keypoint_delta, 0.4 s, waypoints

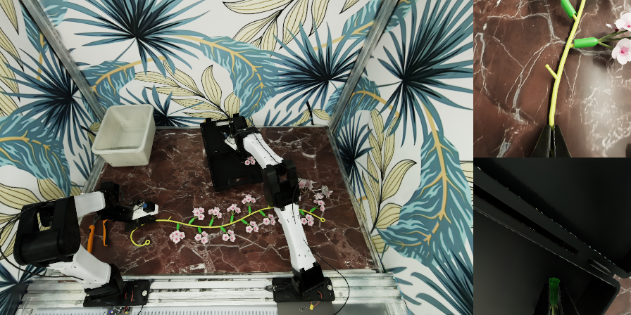R 40 843 642, 3 93 36, 63 -30 72, 9. L -321 866 338, 65 75 10, 13 2 -99, 5. Camera 880, 1 80 60, 100 -1 0

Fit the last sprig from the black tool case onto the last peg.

R483442449494492519478492513 L500506493493505496495507487
